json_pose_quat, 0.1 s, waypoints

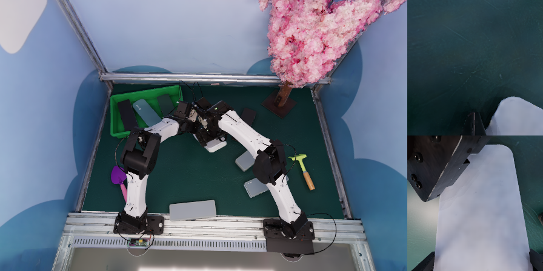R 359 12 102, 7 4 -100, 51 -86 0, 89. L 465 80 22, 39 -44 -81, -39 -88 28, 0. Camera -88 38 989, 46 1 -89, 3 -100 0
{"right": {"position": [0.359, 0.012, 0.102], "rotation": [0.012, -0.963, -0.266, -0.039], "gripper": 0.089}, "left": {"position": [0.465, 0.080, 0.022], "rotation": [0.191, 0.938, -0.161, 0.240], "gripper": 0.000}}

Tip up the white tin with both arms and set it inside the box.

{"right": {"position": [0.357, 0.011, 0.101], "rotation": [0.011, -0.963, -0.268, -0.038], "gripper": 0.049}, "left": {"position": [0.463, 0.080, 0.021], "rotation": [0.190, 0.941, -0.163, 0.227]}}
